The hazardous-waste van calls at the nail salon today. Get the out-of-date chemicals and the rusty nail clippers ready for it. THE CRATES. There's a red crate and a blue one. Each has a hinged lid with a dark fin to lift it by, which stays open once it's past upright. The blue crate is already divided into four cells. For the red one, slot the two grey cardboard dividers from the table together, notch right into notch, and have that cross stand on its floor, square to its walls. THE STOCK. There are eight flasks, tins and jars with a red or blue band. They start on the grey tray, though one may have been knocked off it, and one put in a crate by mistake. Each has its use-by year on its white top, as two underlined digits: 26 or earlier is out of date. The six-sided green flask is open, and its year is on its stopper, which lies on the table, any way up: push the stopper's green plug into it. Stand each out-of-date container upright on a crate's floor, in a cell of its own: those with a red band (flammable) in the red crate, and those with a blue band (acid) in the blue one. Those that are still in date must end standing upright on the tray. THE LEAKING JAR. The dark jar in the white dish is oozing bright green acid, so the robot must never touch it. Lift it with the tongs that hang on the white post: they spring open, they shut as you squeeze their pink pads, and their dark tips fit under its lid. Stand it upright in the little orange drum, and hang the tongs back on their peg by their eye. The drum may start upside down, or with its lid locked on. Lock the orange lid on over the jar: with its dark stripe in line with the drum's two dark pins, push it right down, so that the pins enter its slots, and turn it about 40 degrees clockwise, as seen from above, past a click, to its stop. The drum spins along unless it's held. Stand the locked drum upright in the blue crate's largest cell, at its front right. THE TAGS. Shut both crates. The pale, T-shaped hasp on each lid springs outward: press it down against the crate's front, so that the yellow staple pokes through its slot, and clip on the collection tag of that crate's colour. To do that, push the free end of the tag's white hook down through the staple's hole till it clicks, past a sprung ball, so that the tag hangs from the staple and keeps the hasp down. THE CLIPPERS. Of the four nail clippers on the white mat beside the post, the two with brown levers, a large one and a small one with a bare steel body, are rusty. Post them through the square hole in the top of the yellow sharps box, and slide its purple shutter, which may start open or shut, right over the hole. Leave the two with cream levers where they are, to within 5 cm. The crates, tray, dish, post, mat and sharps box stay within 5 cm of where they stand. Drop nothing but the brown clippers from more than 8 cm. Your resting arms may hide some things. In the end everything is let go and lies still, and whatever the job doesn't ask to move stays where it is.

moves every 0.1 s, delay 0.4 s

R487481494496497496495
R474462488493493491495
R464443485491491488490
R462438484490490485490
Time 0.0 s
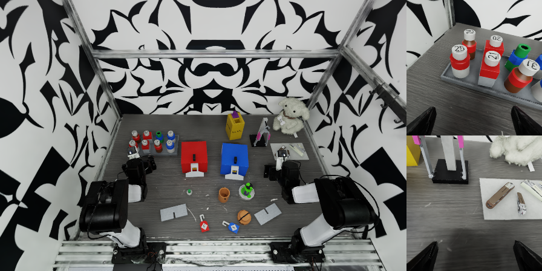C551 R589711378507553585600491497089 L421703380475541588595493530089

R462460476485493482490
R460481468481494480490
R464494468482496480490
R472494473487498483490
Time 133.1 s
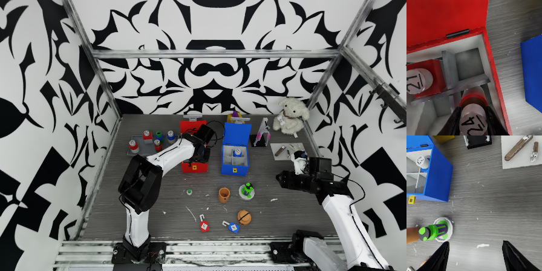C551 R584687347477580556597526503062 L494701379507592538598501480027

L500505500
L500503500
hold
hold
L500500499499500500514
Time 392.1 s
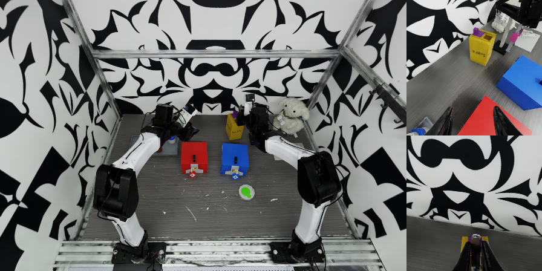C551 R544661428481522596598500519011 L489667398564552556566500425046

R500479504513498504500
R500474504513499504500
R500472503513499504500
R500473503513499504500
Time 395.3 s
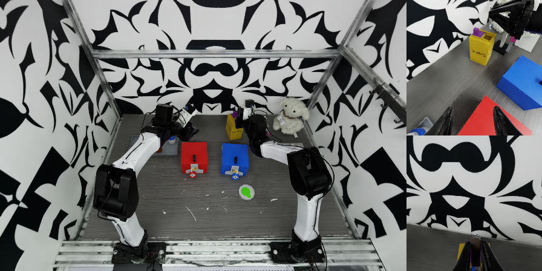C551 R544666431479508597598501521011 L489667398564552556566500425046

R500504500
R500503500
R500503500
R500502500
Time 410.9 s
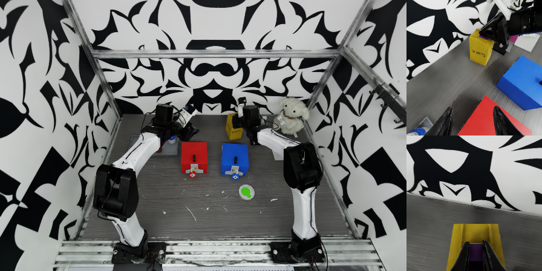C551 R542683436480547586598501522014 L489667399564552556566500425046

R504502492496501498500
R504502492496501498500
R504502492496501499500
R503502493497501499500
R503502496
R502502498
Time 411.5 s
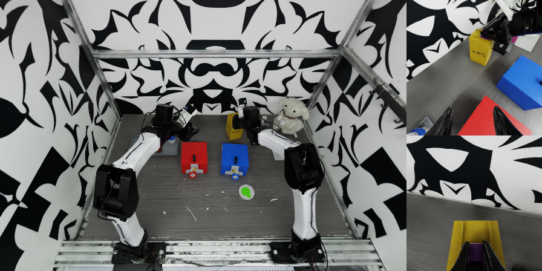C551 R542683435481548586598501522014 L489667399564552556566500425046

R502502499
R501502499
R501502499
R501502499
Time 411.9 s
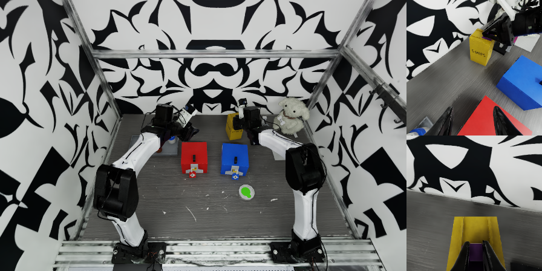C551 R543683434481549585598500521014 L489667399564552556566500425046

R501502499
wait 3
R500501500499500500525
R500501500499500500525
R498498502501499500516
R496498502
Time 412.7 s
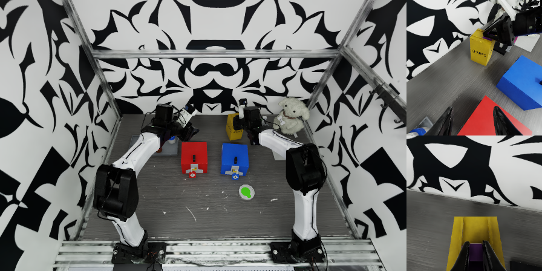C551 R543683433482550585598500521014 L489667399564552556566500425046

R495498502
R496498502
R496490502
R496482502
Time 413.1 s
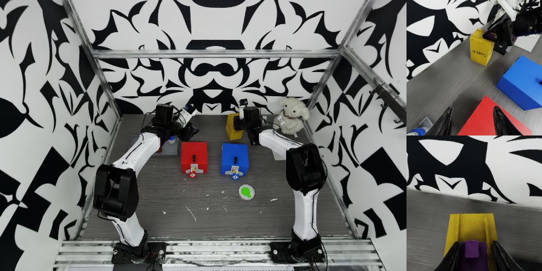C551 R544684433484551584598499519038 L489667399564552556566500425046

R498475492
R500468482
R501468484503498502500
R500469491505499502500
R498472501507500502500
R498479503506500502500
R498480504506500502500
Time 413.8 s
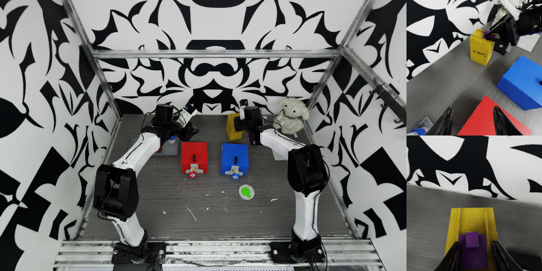C551 R545683429484555582598499520038 L489667399564552556566500425046

R498479504506500502500
R498479504506500502500
R498480504506500502500
R498481504506500502500
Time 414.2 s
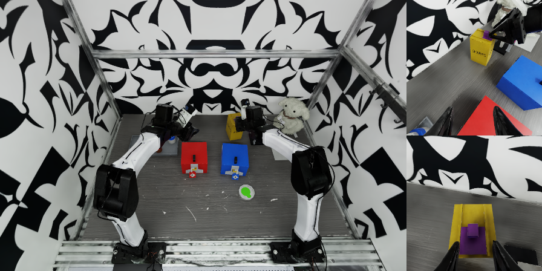C551 R545681427483556581598500520038 L489667399564552556566500425046

R498485504505500501500
R498491503503500501500
R498497502
R499499502
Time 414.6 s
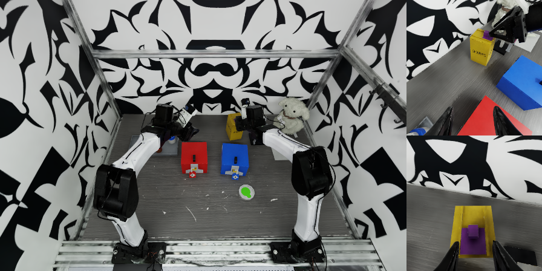C551 R545679427483554582598500520038 L489667399564552556566500425046

hold
hold
hold
R500502501
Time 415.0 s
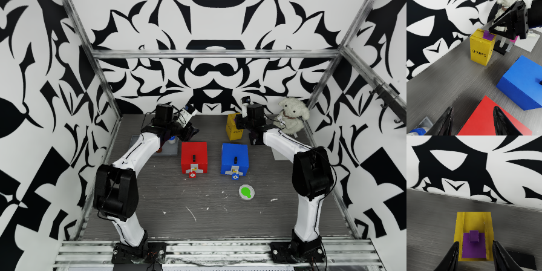C551 R545676428482551584598500521038 L489667399564552556566500425046

R500503500
R500503500
R500503500
R500503500
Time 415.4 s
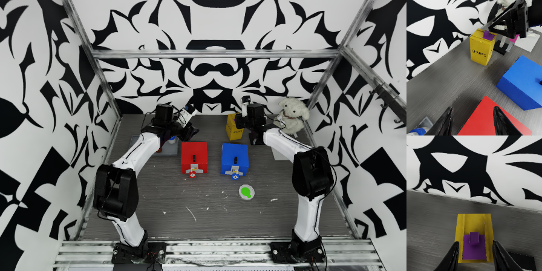C551 R545675428482550584598501521038 L489667399564552556566500425046

R505505487496502499522 L489504490498496501514
R510507473492504498522 L477509481496491502514
R514509460488505498512 L467512473494487502508
R514508463489505498500 L472502479497488502500
R518509463490505499500 L469499481497487502500
R522515461490506498500 L467504480496486502500
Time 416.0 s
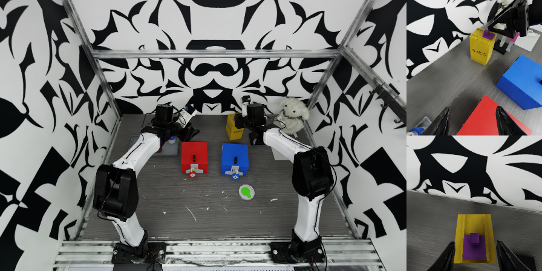C551 R545675428482551584598501521053 L488669397563554556566500425056

R527523455488506498500 L461512473493484503500
R523519465490505498500 L468510478494486502500
R524514466491505498500 L469508478494486502500
R526514465492505498500 L467510476494486503500
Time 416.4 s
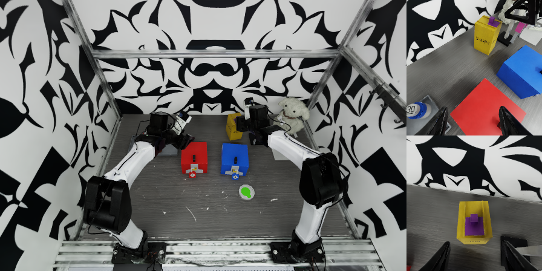C551 R547673418484555582598502518059 L481671390557557559573498432060

R532518458491505498500 L461514471493484503500
R529516467493505498500 L468511477494487503500
R529515468493504498500 L469511477494486503500
R528517466493504499500 L468513475493486503500
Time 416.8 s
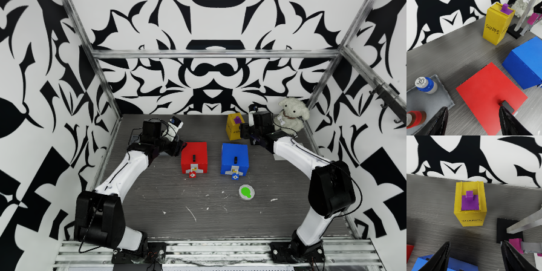C551 R551675408486560578599502517059 L472674383548561563581497442060

R531520459491504498500 L462517469492484503500
R525517466492503499500 L468513475493486502500
R523515466492502499500 L469513475493486502500
R524519463492502499500 L468515473492486503500
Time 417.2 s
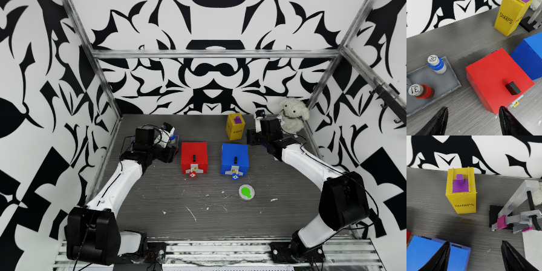C551 R558675399488563577599501514059 L463676376538565565588497452060

R528523456490502498500 L462518468491484503500
R523521464491502498500 L470514474493487503500
R522519465491501498500 L470515473492487503500
R523522463490501498500 L469517471492487503500
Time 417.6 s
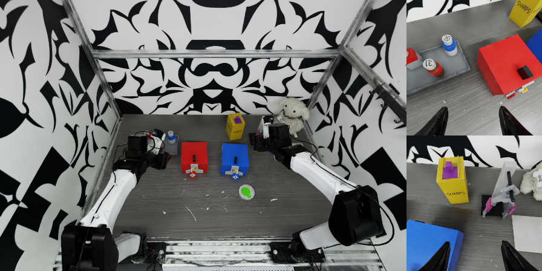C551 R565675390491564576599502511059 L454679369528569566593496464060

R528525455489501498500 L463519466491485503500
R522522463490501498500 L470515472492487503500
R522522463490501498500 L472515472492488503500
R523525463489501498500 L471517470491487503500
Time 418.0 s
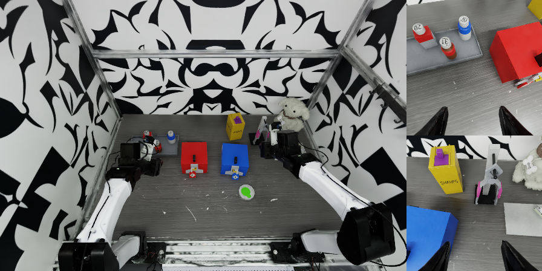C551 R571676381492566575600502508059 L445682361519573565597497476060

R528529456487501498500 L465520464490485503500
R522526463488500498500 L472516470492488502500
R522526463488500498500 L485512480494494502500
R524530462486500498500 L495509488495499501500
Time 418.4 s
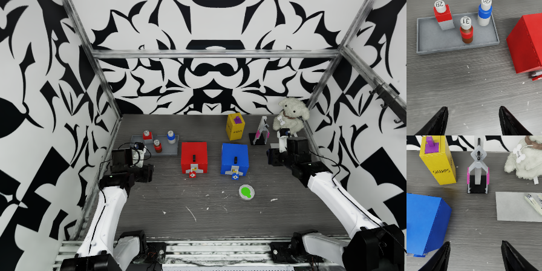C551 R578677372494568573600502506059 L435685354508577563599498489060

R528532459485501498500 L499507492496500501500
R520529466487500499500 L499506493497500501500
R514527469488499500500 L499505493
R511527471488498500500 L498505493
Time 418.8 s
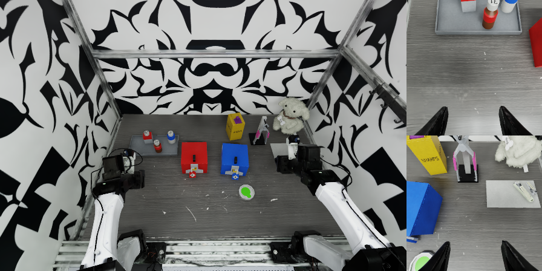C551 R586678364497571570600501503059 L427688348500580560600499502060

R512526472488499500500 L499505494
R510525474489499501500 L499503496
R507524477490498501500 L499501498
R505523478490498501500
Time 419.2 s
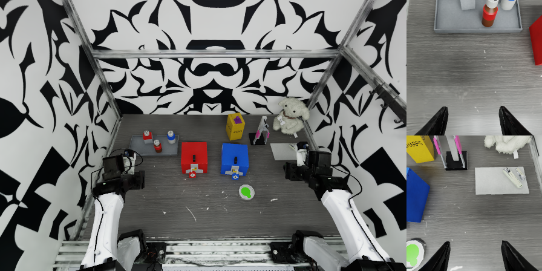C551 R594681357501575566600499500059 L427689347500581559600499501060

R503522480490498502500
R503521481491499502500
R503521481491499502500
R503520481491499502500
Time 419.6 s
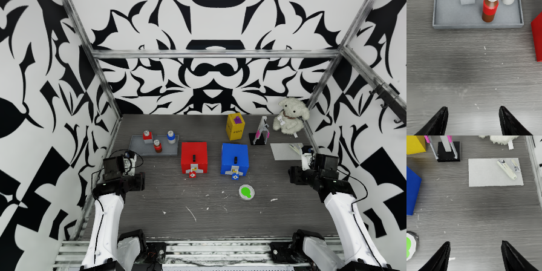C551 R599683353502577564600498499059 L427690346500582557600500501060

R500520482492499502500
R498519484492499502500
R496518486493499502500
R497518487493499503500
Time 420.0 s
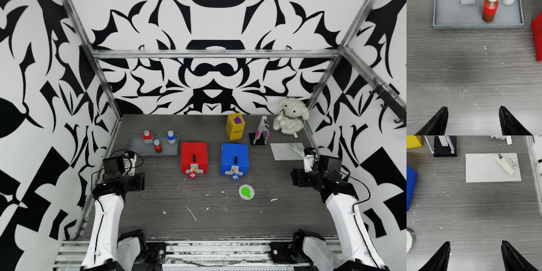C551 R601684351503578562600498499059 L427690346499582558600500501060

R497518488493499503500
R497518488493499503500
R497515489494500502500
R498509493496500501500
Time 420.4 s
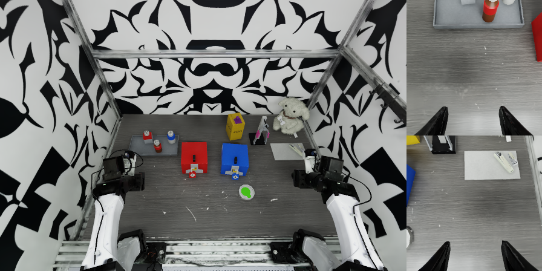C551 R601684350503579561600497499059 L427690346499582558600500501060

R499504496
hold
hold
hold
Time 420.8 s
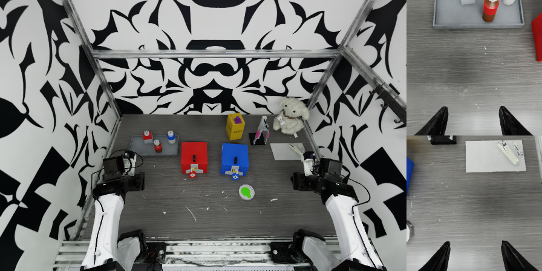C551 R601688347501582557600499499059 L427690346499582558600500501060

hold
hold
hold
hold
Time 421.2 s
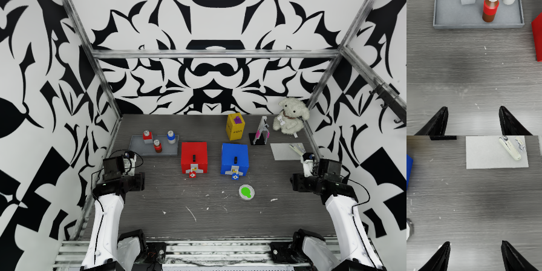C551 R601689346501583556600500499059 L427690346499582558600500501060

hold
hold
hold
hold
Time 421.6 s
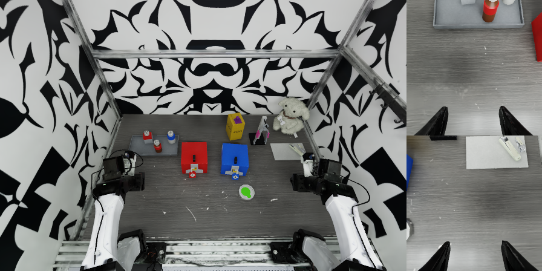C551 R601689346501583556600500499059 L427690346499582558600500501060

hold
hold
hold
hold
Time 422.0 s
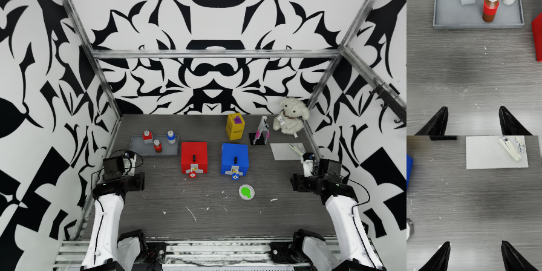C551 R601689346501583556600500499059 L427690346499582558600500501060

done
